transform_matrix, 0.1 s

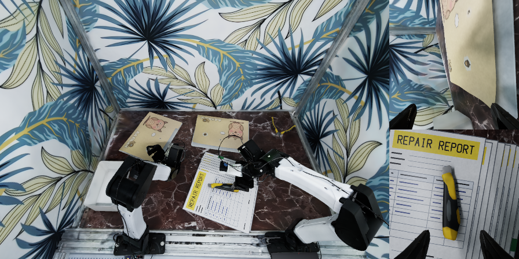R 219 -90 124, 8 40 -91, 98 -18 1, 65. L 387 291 71, 65 66 -38, -26 -28 -93, 92. Camera -105 79 896, 62 0 -79, -1 -100 -1
right matrix: 0.161 0.984 0.078 0.219 0.899 -0.179 0.401 -0.090 0.408 0.006 -0.913 0.124; gripper: 0.065
left matrix: 0.714 -0.255 0.653 0.387 -0.700 -0.279 0.657 0.291 0.015 -0.926 -0.378 0.071; gripper: 0.092

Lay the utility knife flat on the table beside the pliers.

right matrix: 0.150 0.986 0.069 0.218 0.903 -0.165 0.396 -0.089 0.402 0.003 -0.915 0.123
left matrix: 0.722 -0.259 0.641 0.386 -0.692 -0.266 0.671 0.291 -0.004 -0.929 -0.371 0.069
